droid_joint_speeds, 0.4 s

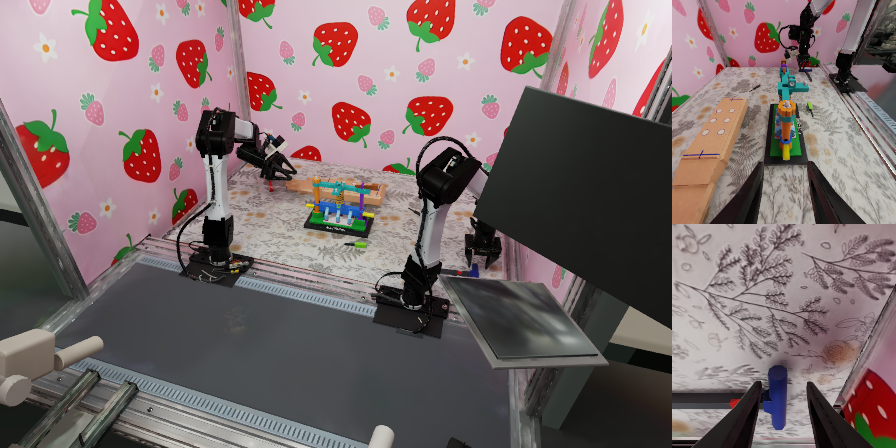R joints -39 92 52 -48 1 -45, 201 -471 29, 2 -3 -100, 9 -100 3, 48. L joints 7 107 77 -80 69 111, 309 188 176, 0 -94 -33, -100 0 0, 44. Camera -871 -350 872, 78 25 -58, 30 -95 0

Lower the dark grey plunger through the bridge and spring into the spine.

[0.00, 0.04, -0.03, 0.01, 0.01, 0.00, 0.49, 0.00, 0.00, 0.00, 0.00, 0.00, 0.00, 0.53]
